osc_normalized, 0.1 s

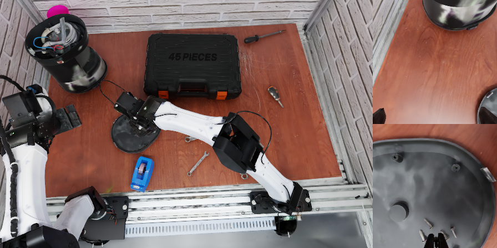R 285 153 46, 24 21 -95, 59 -81 -3, 4. L 269 404 165, 53 18 -83, 34 -94 1, 94. Camera -21 19 856, 35 -2 -94, -4 -100 1

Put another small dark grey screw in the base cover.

[-0.001, 0.000, -0.015, -0.003, 0.003, -0.004, 1.00, 0.000, 0.000, 0.000, 0.000, 0.000, 0.000, -1.00]
